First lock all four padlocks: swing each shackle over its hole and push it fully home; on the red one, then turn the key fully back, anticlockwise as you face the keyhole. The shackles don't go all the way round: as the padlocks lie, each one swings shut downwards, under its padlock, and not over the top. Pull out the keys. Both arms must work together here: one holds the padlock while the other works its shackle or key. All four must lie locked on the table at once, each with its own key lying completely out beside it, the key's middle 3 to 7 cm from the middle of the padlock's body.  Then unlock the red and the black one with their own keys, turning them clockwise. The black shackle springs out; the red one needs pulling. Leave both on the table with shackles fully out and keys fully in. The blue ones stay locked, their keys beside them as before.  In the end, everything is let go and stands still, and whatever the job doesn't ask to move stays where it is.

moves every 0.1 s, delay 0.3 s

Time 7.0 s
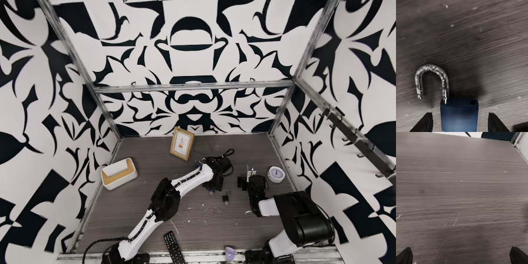C546 R573704363515545588598485491095 L522714348507599513596497474057

L497508498
L497507498
L498504499
hold
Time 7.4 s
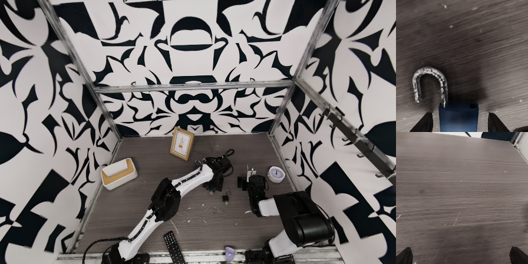C546 R573704363515545588598485491095 L522715348507599513596497474057

hold
hold
hold
L501499500500500500460
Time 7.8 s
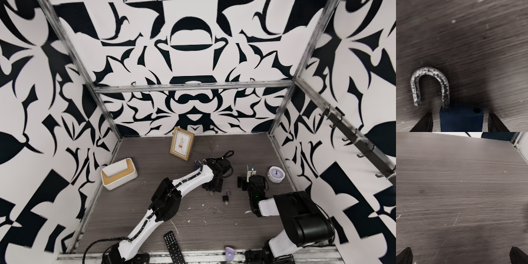C546 R573704363515545588598485491095 L522717348506599512596498473057

L501499500500500500460
L501499500500500500462
L501499500500500500463
L500499500500500500463
L500499500500500500463
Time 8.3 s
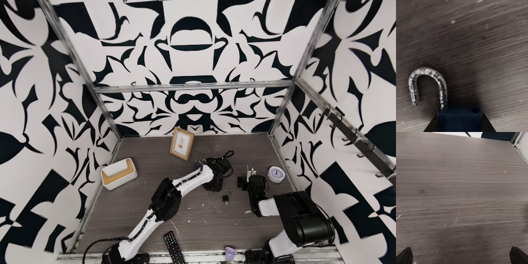C546 R573704363515545588598485491095 L522717348506599513596498473037

R500489498501494500500 L500495500
R499479496501488501500 L501492500
R499469494502483501500 L501485500
R496465493503480501500 L501479500
R489471490500478501500 L500472500
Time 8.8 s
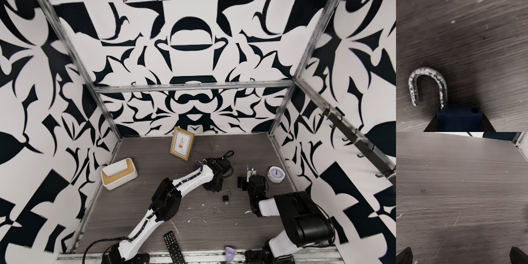C546 R574702362512545588599486494095 L522717348505599512596498473037

R485476489498476501500 L499469499
R479476490498475501500 L495472496505505498490
R476472493500475502500 L491476493511510497490
R471472493500475502500 L489474492515515494490
